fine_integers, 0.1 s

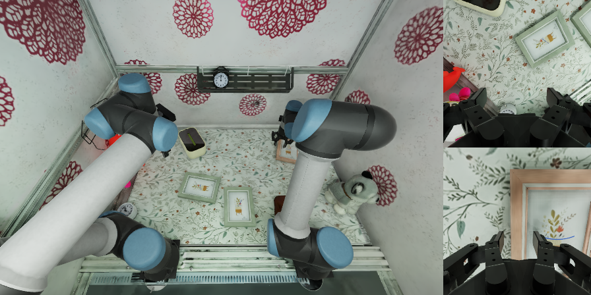R 591 -301 34, 1 0 -100, -29 -96 0, 43. L 331 303 313, 0 2 -100, -68 -73 -2, 85. Camera -129 59 876, 64 -1 -77, -1 -100 0
59094,-30106,3441,31058,-4579,102,4258,33116,30319,31314,-29035,11466,110,8495

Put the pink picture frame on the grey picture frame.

59014,-30061,3221,31060,-4599,33,4296,33114,30319,31309,-29035,11466,111,8493
